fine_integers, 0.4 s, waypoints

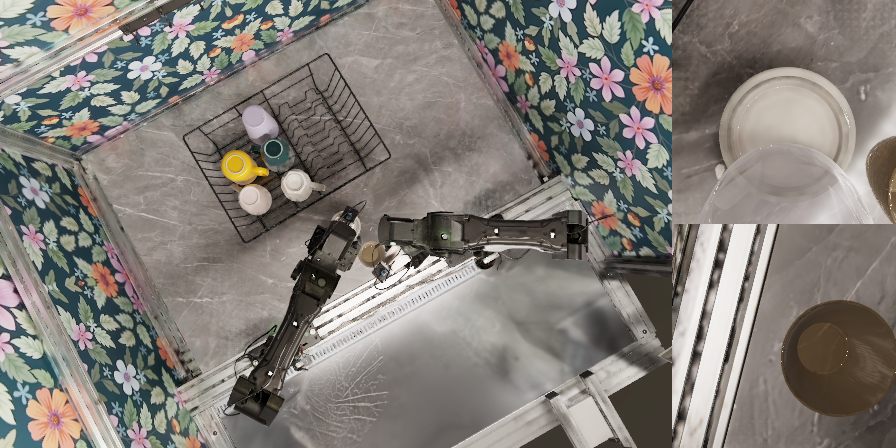R 86 -74 152, -12 38 -92, 97 26 -2, 38. L 188 30 150, 24 -35 -91, -82 -57 0, 70. Camera 170 44 1216, 5 -2 -100, -48 -87 0
8560,-7379,15220,-17041,-22088,-3274,3831,18766,3039,15008,25559,-13418,5586,7001

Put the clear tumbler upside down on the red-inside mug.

8559,-7380,15218,-17101,-22084,-3304,3818,20687,-196,15107,25218,-13210,6512,2856
